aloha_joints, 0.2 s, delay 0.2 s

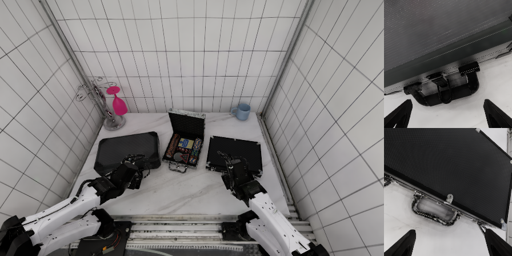R joints 21 44 25 -33 21 -8, 228 -286 102, 65 -16 -75, 22 -90 38, 86. L joints -37 52 26 -33 -30 -17, 227 242 94, 66 14 -74, -9 -96 -26, 91. Camera -149 -82 881, 66 2 -76, 1 -100 -1
[-0.639, 0.914, 0.459, -0.577, -0.527, -0.293, 0.99, 0.360, 0.774, 0.438, -0.583, 0.369, -0.147, 0.92]

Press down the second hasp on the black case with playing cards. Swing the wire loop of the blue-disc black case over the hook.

[-0.531, 0.883, 0.477, -0.677, -0.410, -0.523, 1.00, 0.361, 0.794, 0.456, -0.639, 0.351, 0.050, 1.00]
